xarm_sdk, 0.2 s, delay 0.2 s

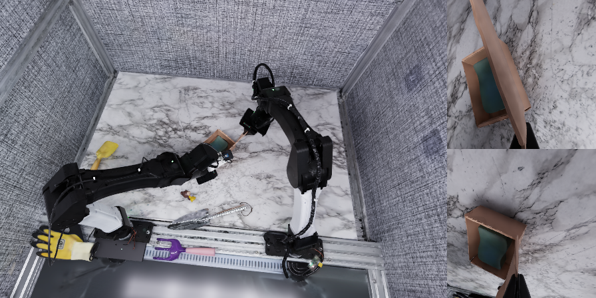R 387 -104 119, 0 36 -93, -38 -86 -33, 1. L 239 11 121, 51 -34 -79, -82 -47 -33, 1. Camera -106 -50 915, 46 3 -89, 9 -100 2
right.set_servo_cartesian([386.7, -103.9, 119.0, -160.4, 7.8, -20.8])
right.set_gripper_position(9)
left.set_servo_cartesian([239.1, 11.1, 121.0, -157.6, -31.3, -72.3])
left.set_gripper_position(10)

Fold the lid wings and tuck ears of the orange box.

right.set_servo_cartesian([387.1, -100.7, 119.8, -159.7, 0.2, -2.4])
right.set_gripper_position(0)
left.set_servo_cartesian([235.0, 12.6, 118.4, -158.6, -22.6, -91.0])
left.set_gripper_position(0)
